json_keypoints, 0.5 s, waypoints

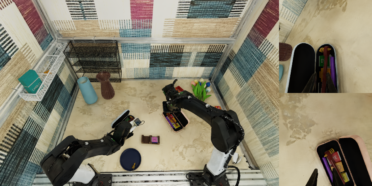R 384 -137 99, 35 1 -94, 3 -100 0, 26. L 304 131 64, 81 -15 -56, -54 -58 -62, 17. Camera -108 54 875, 63 0 -77, -1 -100 -1
{"right": {"points": [341.9, -138.4, 211.5, 383.3, -114.1, 99.2, 384.8, -159.8, 99.2]}, "left": {"points": [207.0, 149.5, 131.4, 294.6, 120.5, 52.5, 314.3, 141.6, 75.1]}}

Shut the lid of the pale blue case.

{"right": {"points": [390.2, -119.3, 215.0, 456.0, -108.2, 112.2, 447.8, -157.3, 113.7]}, "left": {"points": [204.5, 162.0, 180.0, 282.5, 133.8, 91.5, 304.1, 154.4, 111.2]}}
